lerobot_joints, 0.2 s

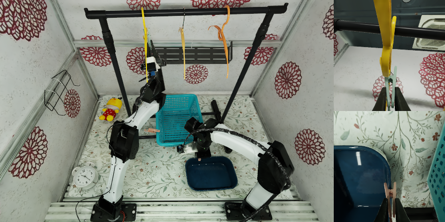R joints 41 99 77 -68 0 -53, 238 -101 112, 3 -1 -100, 100 6 3, 11. L joints -26 130 118 81 -21 24, 490 126 562, 44 17 88, 7 -99 15, 12. Camera -126 64 895, 64 0 -77, -1 -100 0
{"right_j1.pos": 41.5, "right_j2.pos": 99.0, "right_j3.pos": 77.0, "right_j4.pos": -68.5, "right_j5.pos": 0.4, "right_j6.pos": -52.8, "right_grip.pos": 12, "left_j1.pos": -25.9, "left_j2.pos": 130.1, "left_j3.pos": 118.2, "left_j4.pos": 81.0, "left_j5.pos": -20.6, "left_j6.pos": 24.5, "left_grip.pos": 13}

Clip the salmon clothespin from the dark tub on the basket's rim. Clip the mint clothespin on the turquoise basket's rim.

{"right_j1.pos": 41.5, "right_j2.pos": 99.0, "right_j3.pos": 77.0, "right_j4.pos": -68.5, "right_j5.pos": 0.4, "right_j6.pos": -52.8, "right_grip.pos": 9, "left_j1.pos": -25.9, "left_j2.pos": 130.0, "left_j3.pos": 118.1, "left_j4.pos": 81.3, "left_j5.pos": -20.5, "left_j6.pos": 24.5, "left_grip.pos": 8}
